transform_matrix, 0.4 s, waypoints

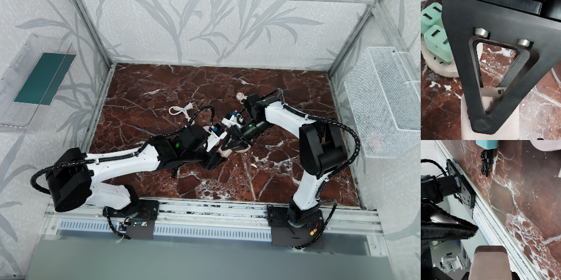R 215 -36 128, -42 74 -53, 15 -52 -84, 26. L 191 -6 135, 33 -66 -68, -76 -61 21, 63. Camera -173 9 922, 47 2 -88, 5 -100 1
right matrix: 0.896 0.148 -0.420 0.215 0.432 -0.516 0.740 -0.036 -0.107 -0.844 -0.526 0.128; gripper: 0.026
left matrix: 0.552 -0.765 0.333 0.191 -0.446 -0.608 -0.656 -0.006 0.705 0.213 -0.677 0.135; gripper: 0.063

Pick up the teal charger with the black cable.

right matrix: 0.933 0.188 -0.307 0.235 0.325 -0.805 0.496 -0.081 -0.154 -0.563 -0.812 0.139; gripper: 0.000
left matrix: 0.780 -0.546 0.305 0.176 -0.375 -0.798 -0.471 0.059 0.500 0.253 -0.828 0.126; gripper: 0.075
